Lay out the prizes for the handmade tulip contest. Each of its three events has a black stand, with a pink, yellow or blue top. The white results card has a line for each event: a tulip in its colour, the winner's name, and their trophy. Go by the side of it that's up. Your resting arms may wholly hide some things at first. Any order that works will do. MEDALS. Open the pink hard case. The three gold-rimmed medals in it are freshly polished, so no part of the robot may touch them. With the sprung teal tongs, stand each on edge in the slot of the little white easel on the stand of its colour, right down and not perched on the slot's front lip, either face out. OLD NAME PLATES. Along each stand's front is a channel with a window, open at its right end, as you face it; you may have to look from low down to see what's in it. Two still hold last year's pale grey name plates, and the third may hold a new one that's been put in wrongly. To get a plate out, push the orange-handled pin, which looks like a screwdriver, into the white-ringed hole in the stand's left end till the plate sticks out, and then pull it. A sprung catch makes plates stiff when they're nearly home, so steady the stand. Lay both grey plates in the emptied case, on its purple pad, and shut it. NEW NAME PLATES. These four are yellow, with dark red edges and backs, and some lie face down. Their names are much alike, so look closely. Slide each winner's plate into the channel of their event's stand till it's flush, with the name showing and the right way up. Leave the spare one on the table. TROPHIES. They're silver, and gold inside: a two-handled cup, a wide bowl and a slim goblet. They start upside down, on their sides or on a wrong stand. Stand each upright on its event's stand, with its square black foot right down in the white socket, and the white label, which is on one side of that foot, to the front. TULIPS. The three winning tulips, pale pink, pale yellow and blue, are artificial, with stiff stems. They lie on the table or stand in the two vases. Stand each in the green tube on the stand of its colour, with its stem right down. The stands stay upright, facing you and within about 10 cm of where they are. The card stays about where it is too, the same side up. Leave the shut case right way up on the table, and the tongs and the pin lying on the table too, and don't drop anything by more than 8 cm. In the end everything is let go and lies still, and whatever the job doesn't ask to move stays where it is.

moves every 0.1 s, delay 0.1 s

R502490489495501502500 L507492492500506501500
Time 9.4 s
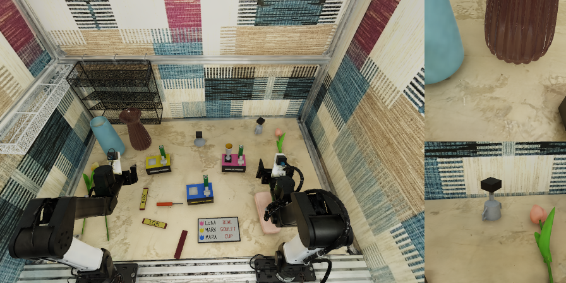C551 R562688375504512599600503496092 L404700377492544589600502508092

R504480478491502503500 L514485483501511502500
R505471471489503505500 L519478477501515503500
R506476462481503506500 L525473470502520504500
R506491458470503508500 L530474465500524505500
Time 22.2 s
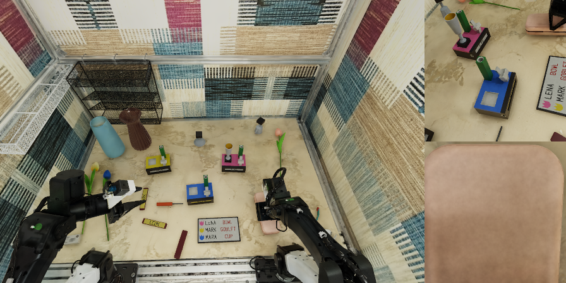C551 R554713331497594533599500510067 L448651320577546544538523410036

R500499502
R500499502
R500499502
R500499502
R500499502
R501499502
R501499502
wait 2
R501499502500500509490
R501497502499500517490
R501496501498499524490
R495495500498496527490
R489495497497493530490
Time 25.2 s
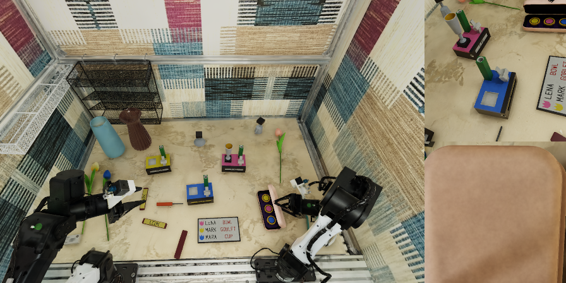C551 R564708335415545527549587506067 L448651320577546544538523410036

R488496489496500508490
R489497490495500508490
R491497493496500506490
R495496497497501504490
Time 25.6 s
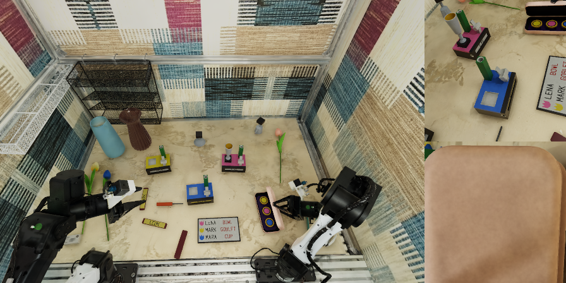C551 R562708332413542525545589505066 L448651320577546544538523410036

R498496499498501502490
R498496500
R499496501
R499496501
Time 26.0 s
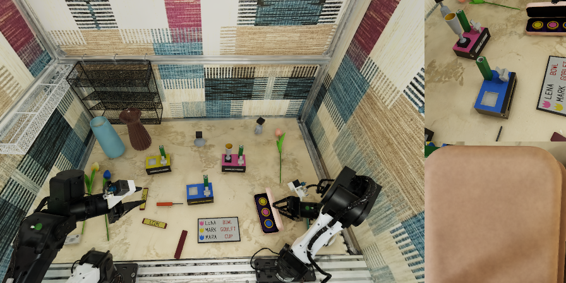C551 R561708332412541525544590505066 L448651320577546544538523410036

R499497501
R500497501
R500498501
R500498502
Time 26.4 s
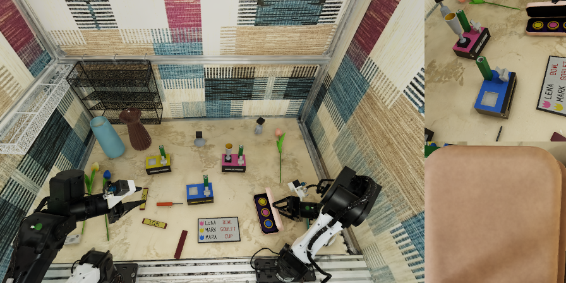C551 R561707331412541524543590503066 L448651320577546544538523410036

R501499502
R501499502
hold
hold
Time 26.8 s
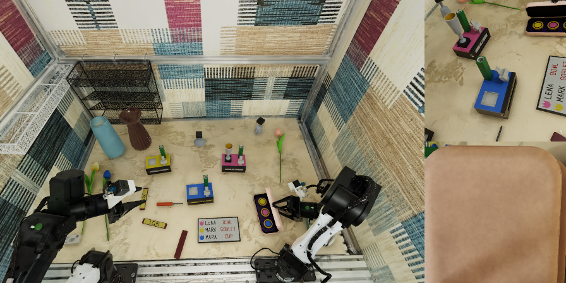C551 R560707331412540525542591502066 L448651320577546544538523410036

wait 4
R501500501501500500514
R500500501501500500513
R500500500501500500509
hold
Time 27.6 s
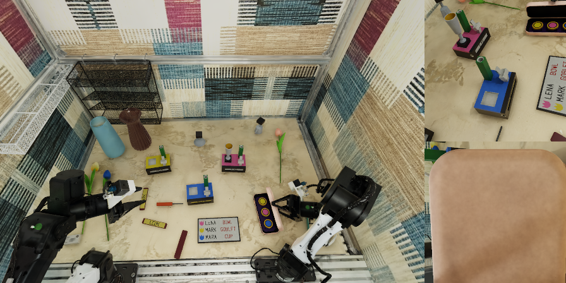C551 R561706332412540525542591502078 L448651320577546544538523410036

R500502499
R500502499
R501502499502499491513
R501501499503499483513
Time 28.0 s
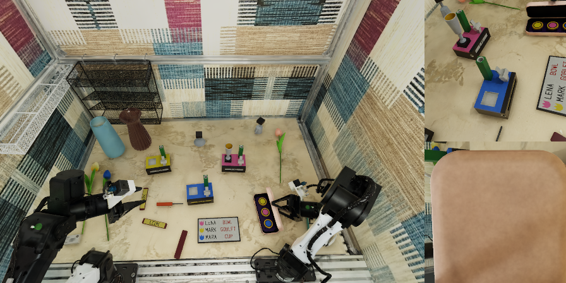C551 R561706332412540526542591503081 L448651320577546544538523410036

R502502499503499476507
R504506498501499472500
R505513499499500472500
R506518499499501471500
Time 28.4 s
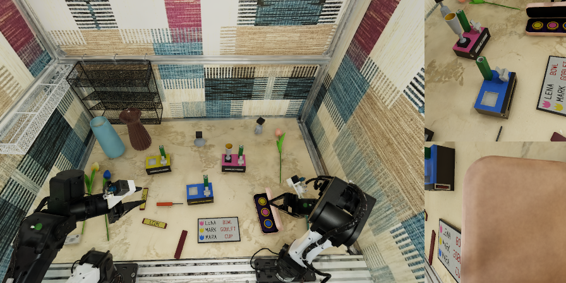C551 R559703332424559528563577511091 L448651320577546544538523410036

R507521500499502471500
R508521502500504470500
R510520505501505469500
R511519507502505468500
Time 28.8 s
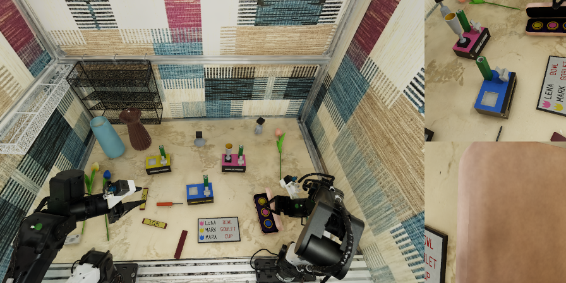C551 R557706330441577527581557514091 L448651320577546544538523410036

R519514509502506468500
R525509511503507468500
R535502513504508471500
R539497512504508474500
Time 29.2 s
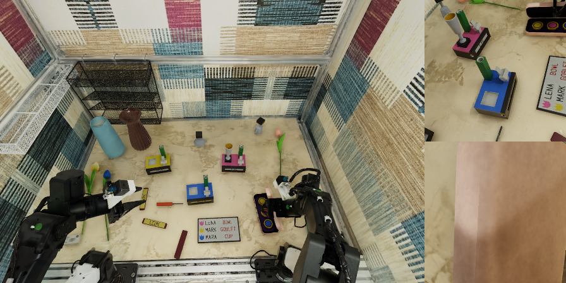C551 R558707330461588528592536516091 L448651320577546544538523410036

R541493512503507478500
R541488513503505481500
R542487515504504485500
R542489513504503487500
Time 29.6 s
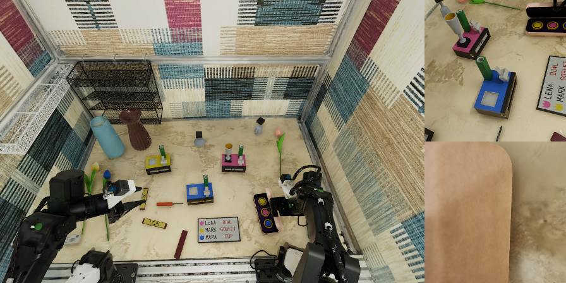C551 R566705331477593530597520512091 L448651320577546544538523410036

R539495511503502490500
R537499511502500492500
R528500510502500493500
R520499510503499494500
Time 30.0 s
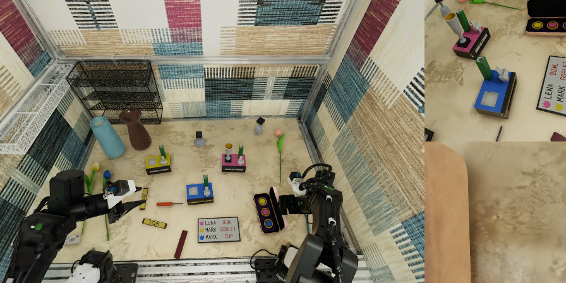C551 R575703331482594530598515509091 L448651320577546544538523410036

R509484510504499494500
R503469509503500494500
R492459498506501493500
R483458485508502491500
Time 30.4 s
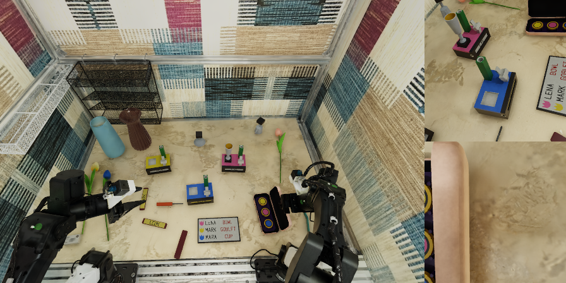C551 R575698332483593531598513513091 L448651320577546544538523410036

R481471476506504492492
R487483477504506494492
R495494484501507496486
R499499489500507496490
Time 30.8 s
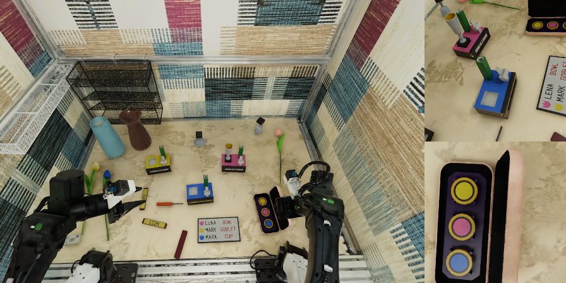C551 R566686324489590542599505516079 L448651320577546544538523410036

R501501494500506496494
R502501497501506496500
R504500499502506496500
R505500500502506495500
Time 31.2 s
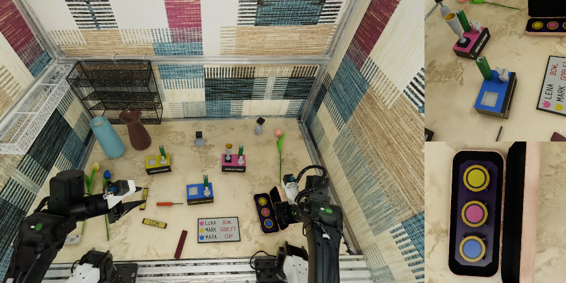C551 R563685321489591541599505515074 L448651320577546544538523410036

R505499501502505495500
R504499502503505495500
R506499504503505496500
R508499507503506496500
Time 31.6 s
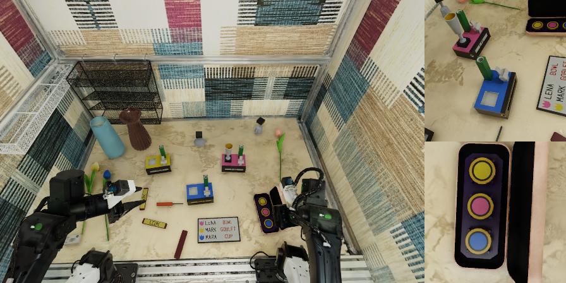C551 R561685318490590542599503515074 L448651320577546544538523410036

R510500509502506496500
R509500510503505496500
R509500511503504497500
R509500511503504497500
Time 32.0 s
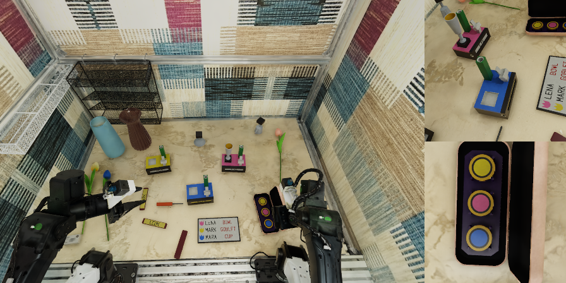C551 R561685317492591541599503514073 L448651320577546544538523410036

R508499511503503497500
R506499510503502497500
R504499508503502498500
R502499505
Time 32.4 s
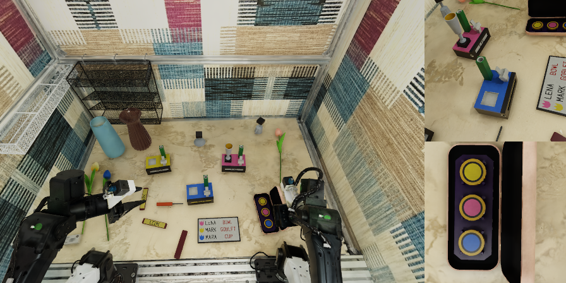C551 R563685319495590542599501511073 L448651320577546544538523410036

R501499503
hold
hold
hold
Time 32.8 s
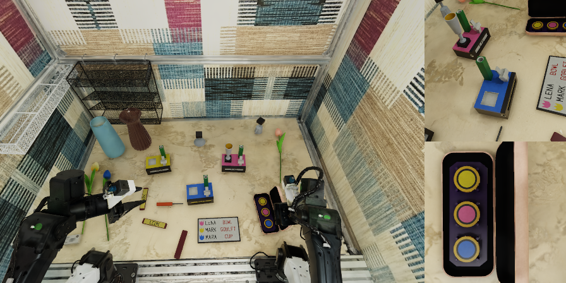C551 R564685320496590544600500510073 L448651320577546544538523410036

hold
R513500497501504501500 L494514503497503503500
R527500496502508501500 L487527505495505506500
R534500495503510501500 L483536506493507507500
R530508495502504501500 L485539501492511507500
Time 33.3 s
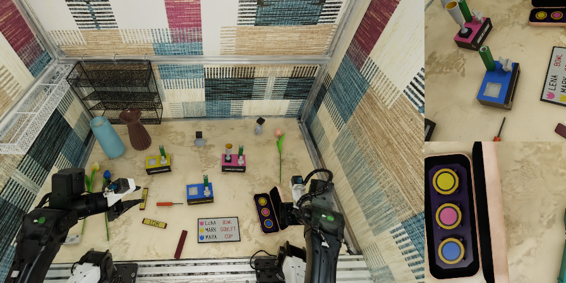C551 R571684319502589545600499498073 L445655323575550543538522410036

R526515496502500502500 L488538496493514507500
R527520498503498502500 L489536494494514506500
R528521500505498501500 L488536494495514506500
R529521503506498499500 L488536495495513506500
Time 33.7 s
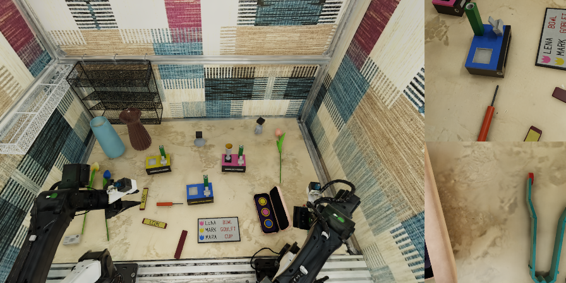C551 R583690316506590543599501485073 L439668325573561531528515405036

R529521505507498498500 L487535496494513506500
R528524505507500497500 L486536497494512507500
R527526506507502497500 L484537497493511508500
R524525506507503497500 L485535496493510508500
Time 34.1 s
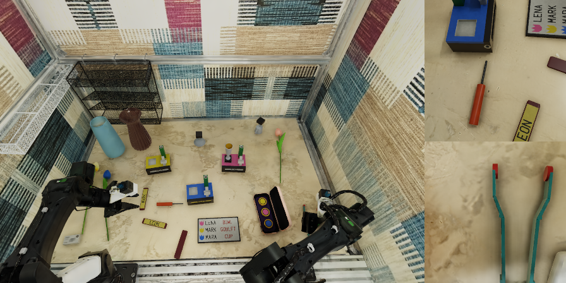C551 R593701314507589544598502480073 L434681328571568518516509402036

R520516507507502497500 L488526495495508506500
R513505507506500496500 L489522495496507505500
R507497507506499496500 L490519496496506505500
R502496506505498498500 L491519496495506505500
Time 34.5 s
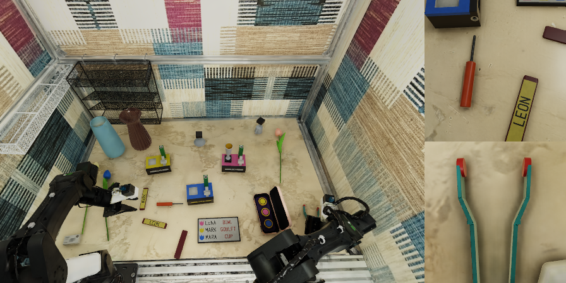C551 R597707314510589545597501476073 L431688328568572511509506401036

R499497504504498500500 L492517496495505504500
R497498503503498501500 L493513497496504503500
R496498503503498502500 L494511497497503503500
R496499502502499502500 L494509497497502502500
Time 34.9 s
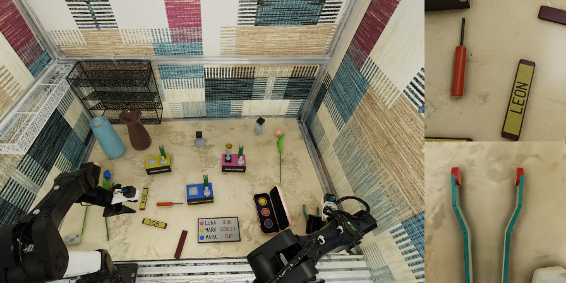C551 R598706315512587547597499477073 L429693328566575505504503400036

R497499501 L494509497497502502500
R497500500 L495509497496502502500
R498500500 L496508496496502502500
R498501499 L497504496497501501500
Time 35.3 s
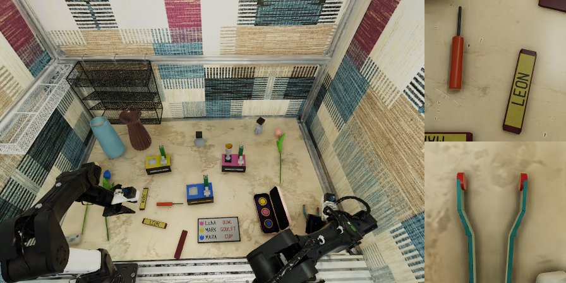C551 R598705316511586549598500478073 L427696329564577503502502400036

L498502496
L499500495
L499500495
L499500495497500500500
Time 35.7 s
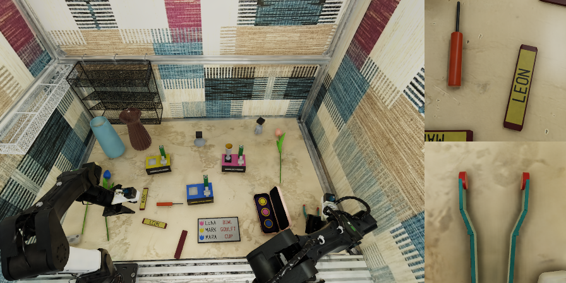C551 R597706316510587549598501478073 L427697329563578502501502400036

L499500495497500500500
L500500495497500500500
L501500495497500499500
L501499496497500499500
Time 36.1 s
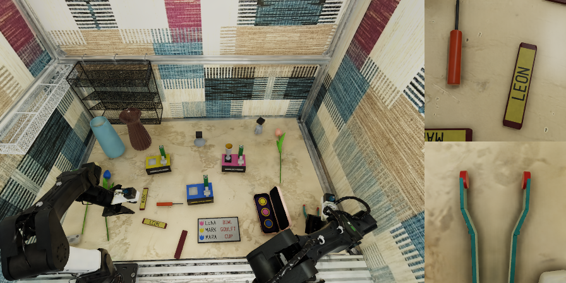C551 R597706316510587549598501478073 L427697329563578502501501400036

L501499497
L501499498
hold
hold
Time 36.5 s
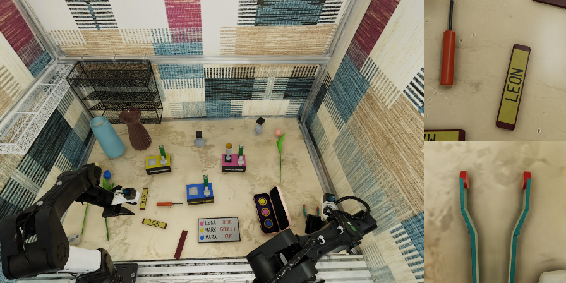C551 R597706316510587549598501478073 L427697327563577500501499400036

hold
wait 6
R502507512
R503514524
R506518533
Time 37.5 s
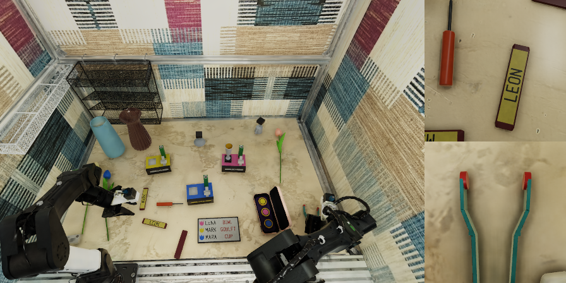C551 R596707318508587549598502480073 L427697327563577500501498400036

R513517535501503497500
R518512530502505495500
R520507527504506493500
R518507519504505494500
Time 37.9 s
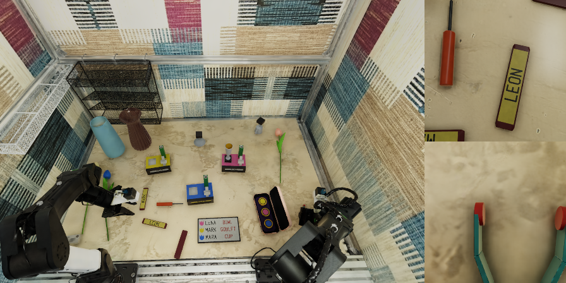C551 R596714326505588547598504481073 L427697327563577500501499400036

R514509513503504495500
R511510508502503496500
R509510507502502496500
R507506506502501496500
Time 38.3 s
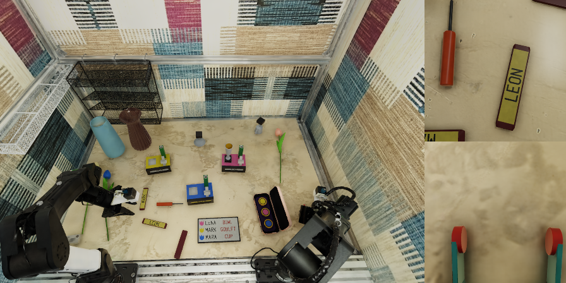C551 R598718328508588547597503478073 L427697327563577500501499400036

R507502506502501496500
R507498506502500496500
R507498505501500497500
R505498504
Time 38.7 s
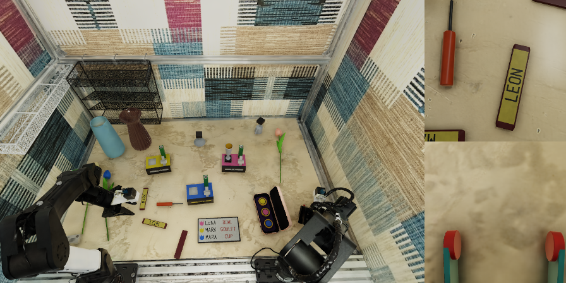C551 R599719328509587548597503478073 L427697327563577500501499400036

R505498504
R505498504
R504498504
R504498503501501498475
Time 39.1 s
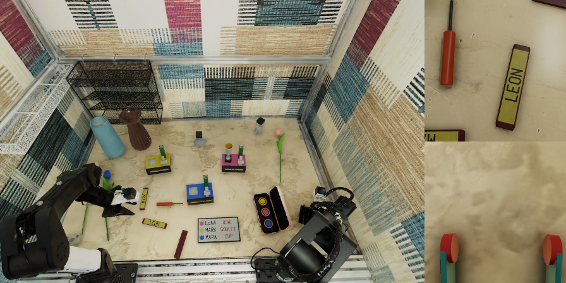C551 R599720329509587548597502478073 L427697327563577500501499400036

R503497502501501499475
R502498502501500499487
R501498501
R501498501
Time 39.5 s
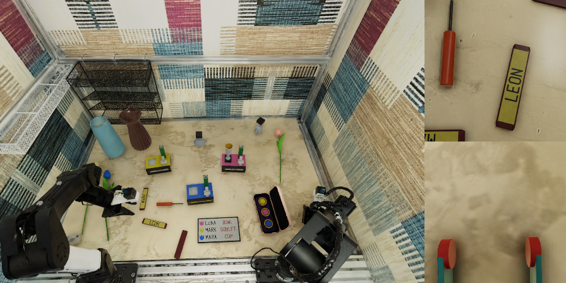C551 R600719329510587548597501477050 L427697327563577500501499400036

R501498501
R501486501
R501473501
R497458501495494499500
R490453498489489501500
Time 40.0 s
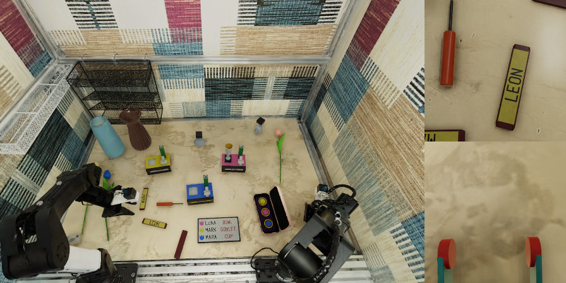C551 R601714331513586550597499478050 L427697327563577500501499400036

R480458494482484502500
R472467488477482503500
R466475484474481503500
R466479482472481502500
